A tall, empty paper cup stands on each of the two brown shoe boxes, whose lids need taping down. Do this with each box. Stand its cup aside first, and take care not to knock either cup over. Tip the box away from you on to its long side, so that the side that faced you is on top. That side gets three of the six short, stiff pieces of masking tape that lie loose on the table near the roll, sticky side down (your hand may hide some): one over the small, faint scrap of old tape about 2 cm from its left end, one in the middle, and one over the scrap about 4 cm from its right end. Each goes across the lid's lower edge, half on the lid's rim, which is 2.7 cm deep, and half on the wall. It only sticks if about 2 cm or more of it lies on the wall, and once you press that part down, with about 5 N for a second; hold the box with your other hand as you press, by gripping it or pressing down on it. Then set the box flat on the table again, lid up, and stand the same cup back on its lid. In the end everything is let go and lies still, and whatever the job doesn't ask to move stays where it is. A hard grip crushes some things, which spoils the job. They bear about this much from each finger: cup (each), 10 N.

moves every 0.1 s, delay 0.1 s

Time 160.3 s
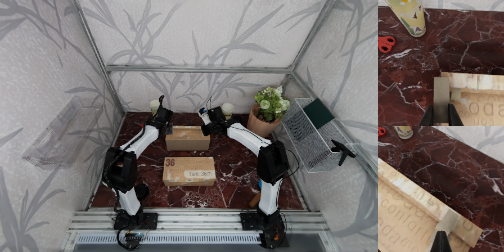C549 R523680406462574556583501555000 L467680402499577564600499503016

L514491504505503501500
L509496505504502501500
L505499505504501501500
L505502506504501501500
L505505506504501501500
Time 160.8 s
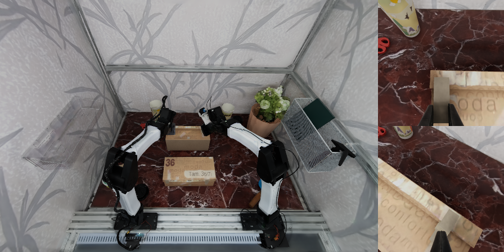C549 R523680406462574556583501555000 L470680402501577564600499500016

L505508505504501501500
L504508504503501501500
L504506504503501501500
L505502505503501501500
L505503504503501501500
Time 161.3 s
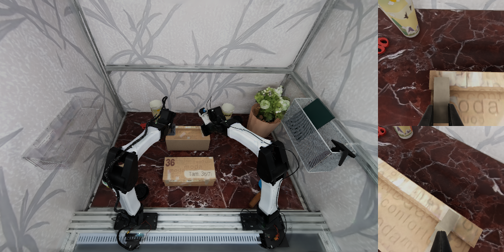C549 R523680406462574556583501555000 L470681402501576565600499500016

L504503504503501501500
L504503504503501501500
L504503503
L503501503
L502502502
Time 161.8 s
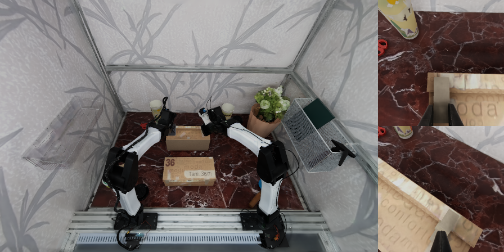C549 R523680406462574556583501555000 L471681403501575567600498500017

L500502501
L499503500
L499504499
L500504499
L500504499
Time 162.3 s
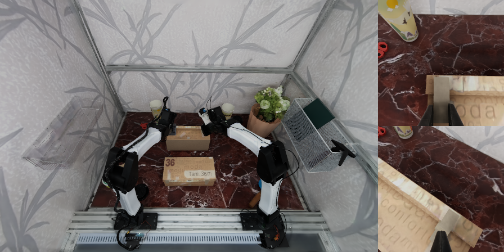C549 R523680406462574556583501555000 L471681403501574568600499499017

L500503500
L500502500
L500502500
L500502500
L500502500
L500502500
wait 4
R500501500499507500514
R500502500498514499508
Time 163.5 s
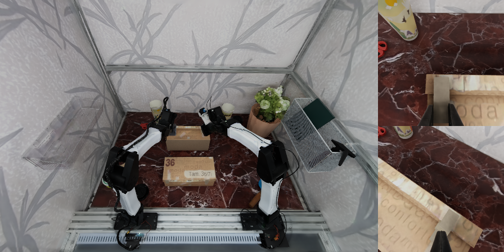C549 R523680406462574556583501555001 L471682403501574567600499499017

R500502499497520499511
R499502499496523499500
R501501502497526500511
R503502505497527500507
R504509506496528499511 L500503499
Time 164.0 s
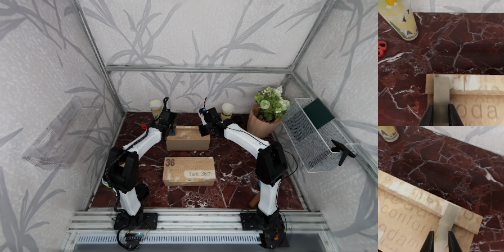C549 R522678404475575561593502537018 L471682403501574567600499499017

R504515504494529498508 L500506498500501500500
R504516503494529497511 L500508498
R505514501494529497507 L500509499
R507515500496522497500 L501506501
R508518500497515497500 L501504502
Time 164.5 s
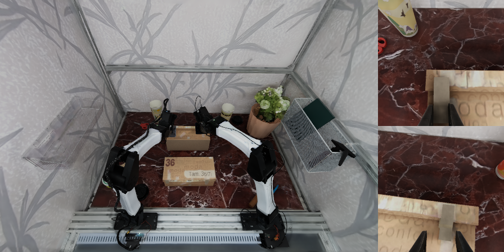C549 R522679405493578562600503508033 L471684402501575566600500499017

R508521500497509497500 L501504502
R505520502498506497500 L501504502
R504522502498504497500 L501505501
R503525502498503497500 L501506501
R502523502498503497500 L501505501
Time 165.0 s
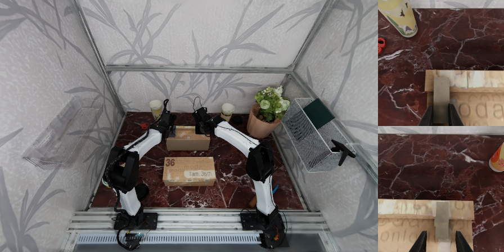C549 R524681404498579561600502500033 L471685402501575566600500499017

R501517504499503498500 L501504501
R500513506500503499500 L501502501
R500514506500503499500 L501502501
R500513506500503498500 L501502501
R500514505500503498500 L501502501
R500512504 L501502500
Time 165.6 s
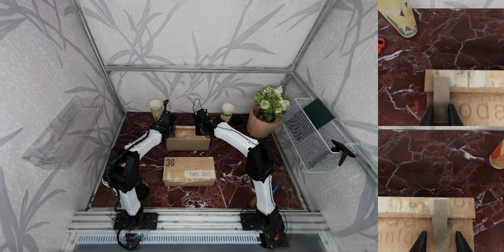C549 R524683404500580560600501499033 L471685403501574567600500499017

R500506503 L501503500
R499502502 L500502499
L500502499
L500502499
L500502499
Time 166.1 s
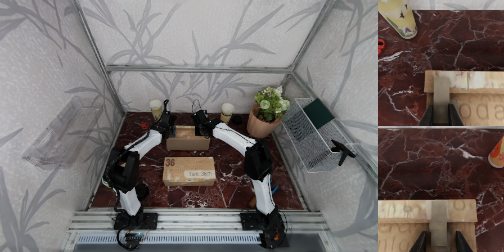C549 R524685405502580560600500497033 L471685403501574568600500499017

L500502499
L500502499
L500502499
R500502499 L500502498
R500502498 L500502499
R500501498 L500502499
R500501498 L500502499
R500502498 L501502498
R500501498 L501502499
R500501498 L500502499
R500501498 L499502499
R500501499 L500502499
L501502498
R500501499499499500479 L501502498
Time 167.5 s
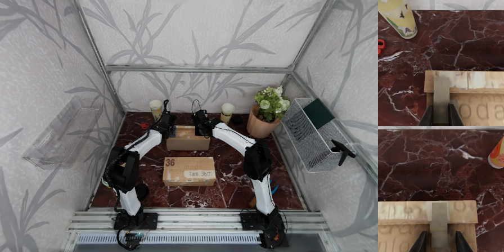C549 R524685405502579561600500497033 L471685403501574568600500499017

R500501499499499500479 L500502499
R501501499499500500488 L499502499
R503501499 L499502499
R502501499 L500502499
R502501499 L501502499
R500490501505500499506 L500502499
R497478502510500499500 L500502499
R497479502509500499500 L500502499
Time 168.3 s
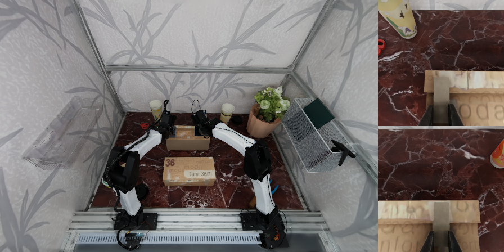C549 R524685405501579561600500497016 L471685403501574568600500499017

R498479502508500500500 L500502499
R498480502507499502500 L500502499
R498480502506499502500 L500502499
R498480502506499502500 L500502499
R498480502506500503500 L500502499
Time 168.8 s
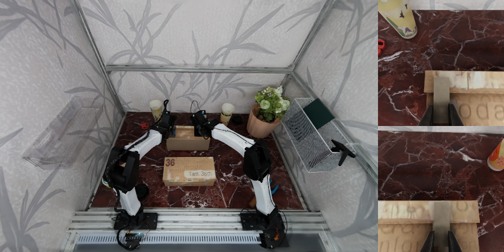C549 R523685405503578563600498497016 L471685403501574568600500499017

R499485500506500503500
R499489498506500503500 L500502499
R500492497505500502500 L500502499
R500492498504500501500
R500494500 L500502499
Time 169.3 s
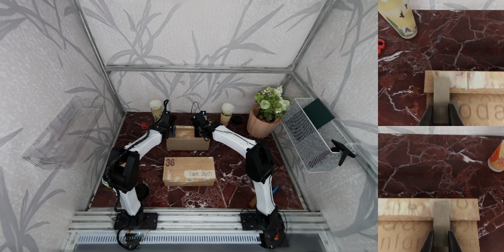C549 R523685404502576565600499498016 L471685403501574568600500499017

R500497500 L500502499
R500499500 L500502499
R500501500
R500502500
R500504500 L500502499
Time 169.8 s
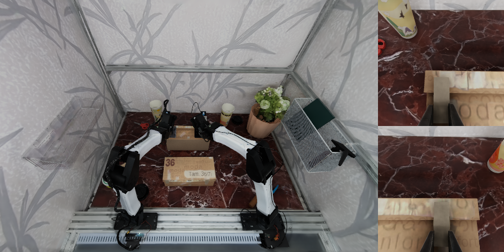C549 R523685404502574567600499498016 L471685403501574568600500499017

R500504500
R500504500
R500504500
R500504500
R500504500
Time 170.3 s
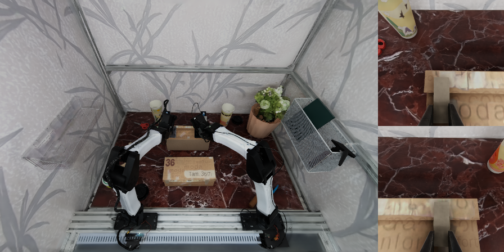C549 R523685404502574568600500498016 L471685403501574568600500499017

R500504500
R500503500
R500504500
R500503500
R500503500 L500502499
R500503500499500500514 L500502499499501500514
R500503500499500500513 L500502499499501500513
R500503500499500500509 L499502499499500501508
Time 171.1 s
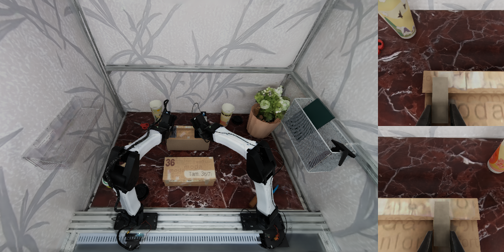C549 R523685404501574568600500498024 L472685403503574568600498498024

R500503500 L496502498
R500503500 L496502499
R501503500 L496502499
R499489505503501502513 L496502499
R497478508506501504513 L497502498
R496475509507501504507 L497502498
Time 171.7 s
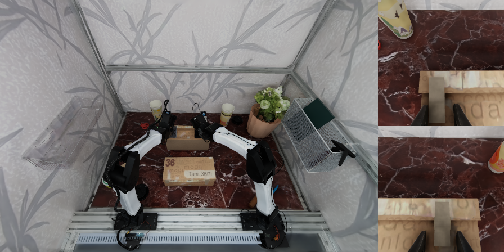C549 R523685404501574568600500498038 L472685403504574568600498497028

R497475509507502504500 L497502498
R497476508507502504500 L496502499
R498476508506502504500 L497502499
R498477508506502503500 L497502498
R499477507506502503500 L497502498
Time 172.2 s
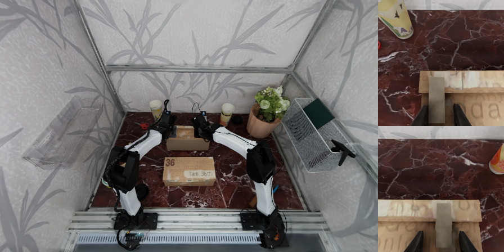C549 R523684404500573568600501498041 L472685403504574568600498497028

R499478507506502503500 L497502498
R500482506505502502500 L497502498
R501485504504502502500 L497502499
R501490502503501501460 L496502499
R501496499501501500460 L497502499
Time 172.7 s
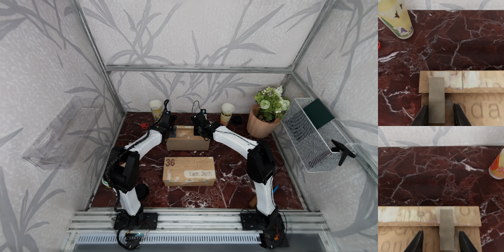C549 R522681406499571571600503498030 L472685403504574568600498497028

R502502496499500499481 L497502498
R503508494497500498500 L497502498
R504511493496500497500 L497502498
R504515492494500497500 L497502498
R505518490493499496500 L497502499
R505520490493499496500 L497502498
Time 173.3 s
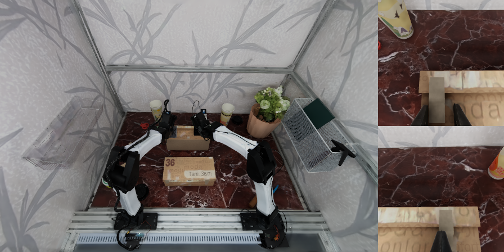C549 R522681406500571571600503497000 L472685403504574568600498497028

R504522490493499496500 L497502499
R504524490492499496500 L497502499
R504527489492499496500 L497502498
R505529489491499495500 L497502498
R504529489491498495500 L497502498
